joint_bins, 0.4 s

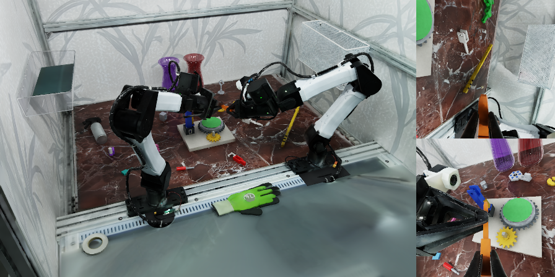R joints 74 62 36 -6 38 48, 188 -27 189, 77 47 -43, 30 -86 -41, 10. L joints -42 70 41 2 25 -78, 232 -1 191, 31 -85 -42, 15 -39 91, 11. Camera -805 397 861, 76 -26 -60, -32 -95 0

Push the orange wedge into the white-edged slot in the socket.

128 128 128 128 128 128 0 136 112 125 113 135 132 71
